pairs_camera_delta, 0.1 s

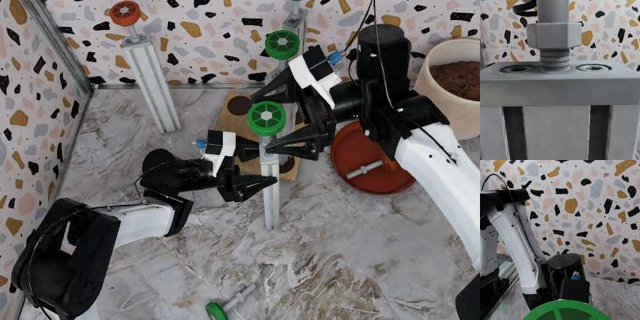R 40 -58 581, -97 24 -1, -21 -83 51, 86. L 51 8 698, 97 -14 -19, 2 86 -51, 61. Camera 853, -8 -51 -85

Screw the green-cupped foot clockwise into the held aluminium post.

R: position x=+0 y=+0 z=+2 rotation rx=-0.4 ry=+0.2 rz=-0.1 grip=-39 | L: position x=+0 y=+0 z=+0 grip=-41
